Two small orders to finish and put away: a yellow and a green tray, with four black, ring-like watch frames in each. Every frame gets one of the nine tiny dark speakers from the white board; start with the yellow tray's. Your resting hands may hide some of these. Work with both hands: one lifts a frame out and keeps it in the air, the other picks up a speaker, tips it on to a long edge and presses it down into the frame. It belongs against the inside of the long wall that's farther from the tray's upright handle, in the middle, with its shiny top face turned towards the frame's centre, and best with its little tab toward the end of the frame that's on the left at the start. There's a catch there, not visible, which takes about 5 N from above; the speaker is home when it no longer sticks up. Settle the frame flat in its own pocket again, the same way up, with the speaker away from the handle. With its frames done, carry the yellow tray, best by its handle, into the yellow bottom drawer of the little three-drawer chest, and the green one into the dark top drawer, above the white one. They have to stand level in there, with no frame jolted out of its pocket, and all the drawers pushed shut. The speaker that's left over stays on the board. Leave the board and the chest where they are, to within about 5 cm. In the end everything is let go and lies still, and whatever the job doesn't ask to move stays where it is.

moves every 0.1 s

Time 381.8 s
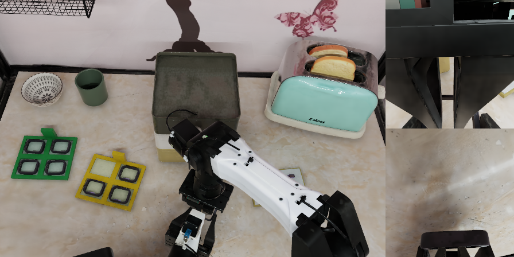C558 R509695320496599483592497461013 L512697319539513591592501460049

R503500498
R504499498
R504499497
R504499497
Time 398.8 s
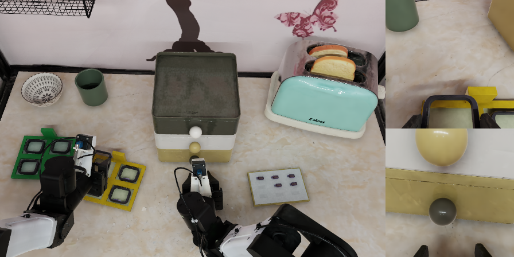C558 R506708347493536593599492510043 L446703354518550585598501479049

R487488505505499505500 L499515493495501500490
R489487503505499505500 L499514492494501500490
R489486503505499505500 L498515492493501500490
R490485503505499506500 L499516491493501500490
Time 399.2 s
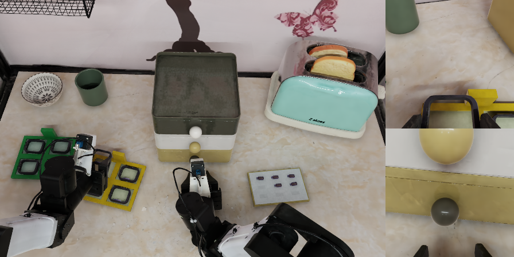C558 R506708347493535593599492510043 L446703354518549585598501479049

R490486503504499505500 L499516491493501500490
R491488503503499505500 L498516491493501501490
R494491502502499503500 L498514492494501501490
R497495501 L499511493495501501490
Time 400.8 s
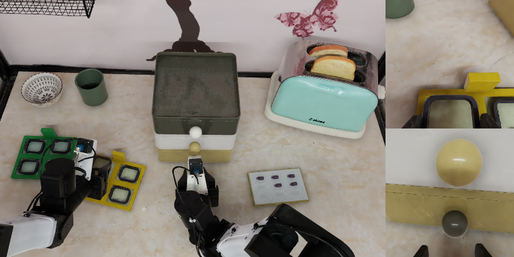C558 R504704347490531594599497511043 L446707352519555582597499477049

R516478491
R521478489498501500500
R526483489489503499500 L500490498
R528488489481506500500 L499482495
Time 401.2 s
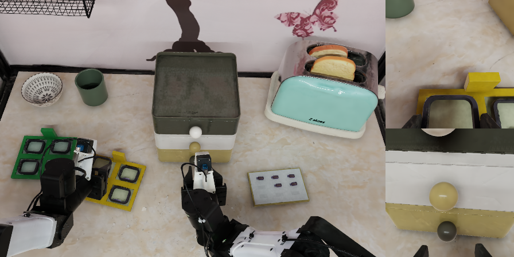C558 R507693344489532594599500512043 L446707351519555581597499477049

R531492489475508500492 L509476488502500500490
R532497489472509501492 L518471483505501499490
R530504488472508500490 L530480479506502498490
R530510486472507498494 L537490479505502498490
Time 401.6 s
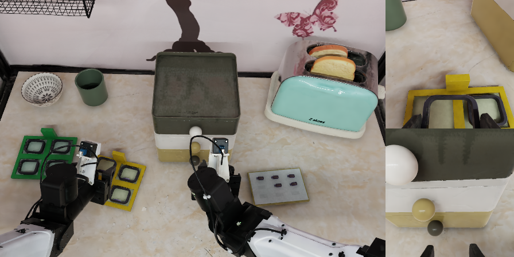C558 R514684343493550586600506505032 L452701346524551583596500472049

R528512485474507498500 L538494481507500497490
R521513487480505498500 L522490491507497497490
R518509488482505499494 L521485494510496496490
R517506489482506499494 L525483494511496496490
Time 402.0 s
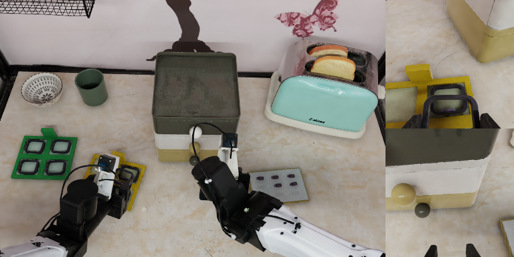C558 R518685340496565576600506500026 L463702340527548583595500469049

R517499491481507501500 L533485490512497496490
R515499493486506501500 L526488493509498496490
R514503490485506500495 L522490494509496496490
R514505486483506500495 L523490492509496495490
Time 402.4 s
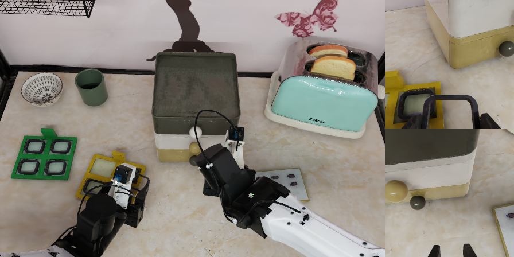C558 R521682339498574567600508495021 L473700336531541586594501466049

R513501487481507501500 L532490488510497495490
R512503491485506500500 L524491491508497495490
R511509488484506499500 L522489493509496495490
R510515485481506498500 L525488492509496495490
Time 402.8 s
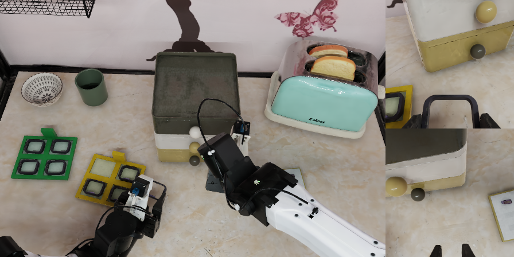C558 R522678337497581558599510490020 L484700331534535587593501463049

R509513485479507499500 L532490488510497495490
R509513489483506498500 L525489491508497495490
R508514486482506498494 L525485495509496493490
R507516483481506498494 L529482495510496492490
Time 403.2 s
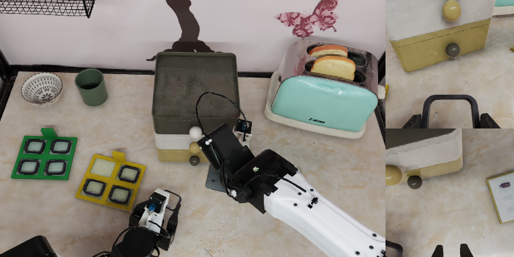C558 R521678335497588547598511486016 L493701325537530588592503460049

R504515482479507499500 L537483492511497492490
R506514486483506498500 L529486493509497493490
R505515483481507498500 L527485493509496493490
R503516481479508498500 L529485492509496493490
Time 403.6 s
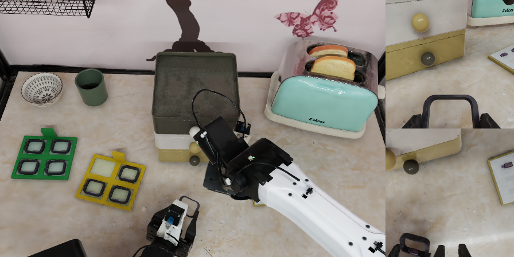C558 R520678331497594534598510481015 L504700321540523589591502458049

R502515482479508498500 L529487492508497494490
R501516478476508499495 L525489492507498495490
R501516474473509499495 L517489495507497496490
R499516472470510499500 L510491499505496497490
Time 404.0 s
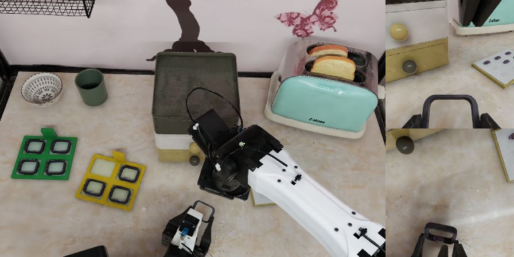C558 R517679328495598517596509474009 L511699318542516589590502457049

R499516471468510499500 L505492501504496497490
R499517472469510499500 L503492501502497498490
R500517472470509498500 L502494501502497498490
R499518476477507497500 L502495501502498499490
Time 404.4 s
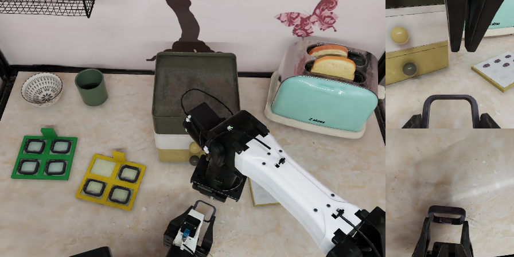C558 R513681324492600495594506466009 L512698318541515590591502458049

R497518479484505496500 L503495501
R500515484489504496500 L503496500
R500516488492503496500 L502498500
R498518489492502495500
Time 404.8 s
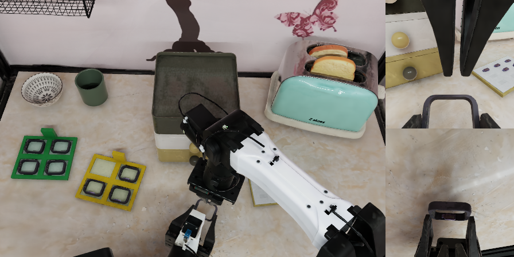C558 R512682322491599490593505463009 L513697318540513591591502460049

R498520490493502495500
R499520491493502494500
R499520493494502495500
R499520493494502495500
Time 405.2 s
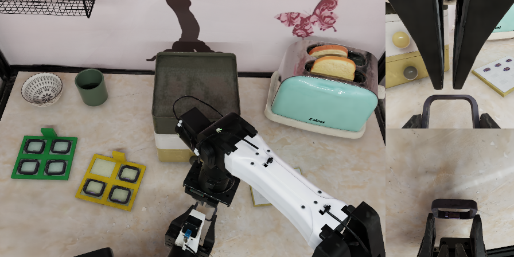C558 R510684321491599490593505462009 L512697318539513591592502460049

R499521494494502495500
R500521493493501494500
R502520493493501494500
R503517493494501494500
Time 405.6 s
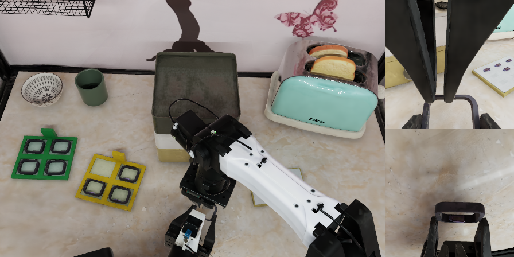C558 R508686321491599489593504462009 L512697318540513591592502460049

R504514494494501495500
R504513494495501495500
R505513494495501495500
R505513494495501495500
R505511494495501496500
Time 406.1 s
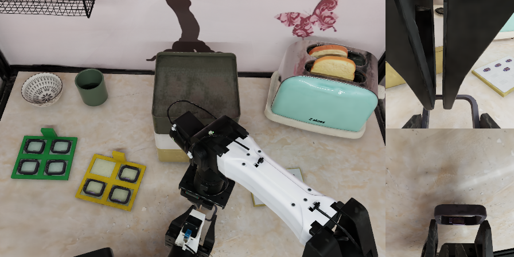C558 R508687321492599487592502462009 L512697318540513591592502460049

R505508494495501496500
R504504495497501497500
R503502496
R502500498
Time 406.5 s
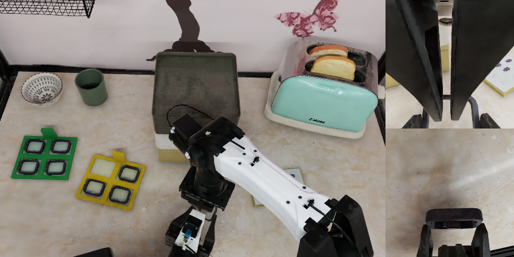C558 R509689320495599485592499461009 L512697318540513591592502460049

hold
hold
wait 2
R500503499
R500506498
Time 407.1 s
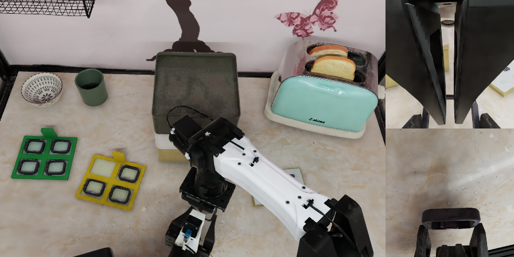C558 R510690319496599483592497461009 L512697318540513591592502460049

R499505499
R497505501
R495503502502500503500
R496503502502500503500
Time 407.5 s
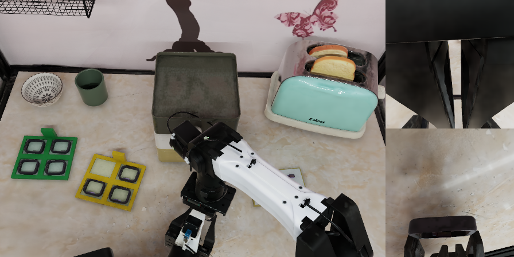C558 R510693317498598481592495461009 L512697318540513591592502460049

R495502503503500503500
R495502504503500503500
R495500505503500503500
R495498505503500503500
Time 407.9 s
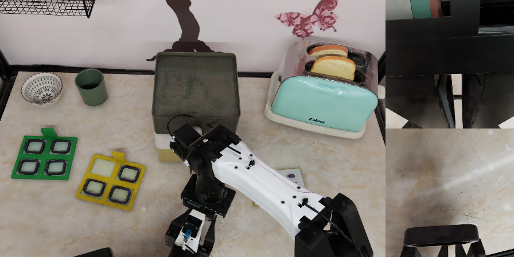C558 R510695317497598482592495461009 L512697318540513591592502460049

R496497505503500503500
R496496504503500503500
R496496504503500502500
R496496504503500503500
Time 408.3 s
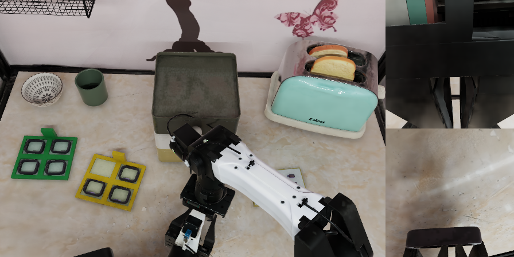C558 R510695318497598482592496461009 L512697318540513591592502460049

R497495503502500502500
R498495502
R499495501
R499495501
R499495501
